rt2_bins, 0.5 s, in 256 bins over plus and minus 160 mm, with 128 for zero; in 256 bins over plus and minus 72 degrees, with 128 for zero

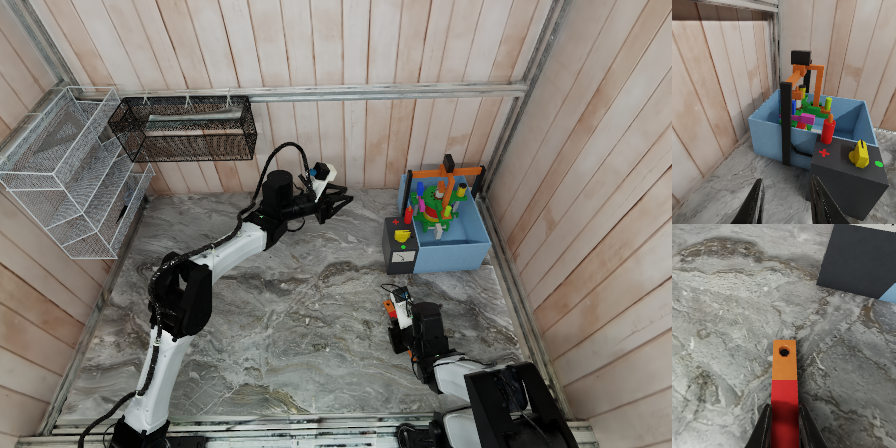R 279 -235 24, 72 24 -66, 32 -95 0, 20. L 536 -115 221, 37 -92 -12, -93 -38 -1, 32. Camera -115 -96 903, 63 1 -78, -2 -100 -3

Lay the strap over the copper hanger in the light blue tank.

0 132 128 147 128 128 128 255 128 128 128 128 128 128 167
